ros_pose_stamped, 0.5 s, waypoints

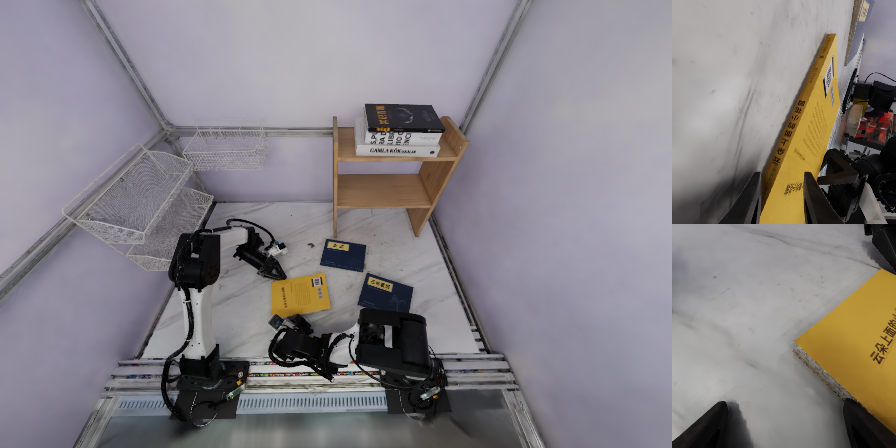R 118 113 13, 44 70 -57, 85 -53 0, 80. L 310 141 23, -37 -78 -51, -24 -45 86, 26. Camera -56 -61 795, 63 -1 -77, -1 -100 1
right_pose: {position: {x: 0.1181, y: 0.1127, z: 0.0128}, orientation: {x: -0.775, y: -0.428, z: -0.406, w: 0.226}}
right_gripper: {position: 0.0795}
left_pose: {position: {x: 0.3097, y: 0.1405, z: 0.0226}, orientation: {x: 0.846, y: -0.200, z: -0.104, w: 0.484}}
left_gripper: {position: 0.0256}

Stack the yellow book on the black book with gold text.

right_pose: {position: {x: 0.1200, y: 0.1131, z: 0.0155}, orientation: {x: -0.774, y: -0.424, z: -0.413, w: 0.226}}
right_gripper: {position: 0.0797}
left_pose: {position: {x: 0.3024, y: 0.1427, z: 0.0234}, orientation: {x: 0.846, y: -0.195, z: -0.120, w: 0.481}}
left_gripper: {position: 0.0259}
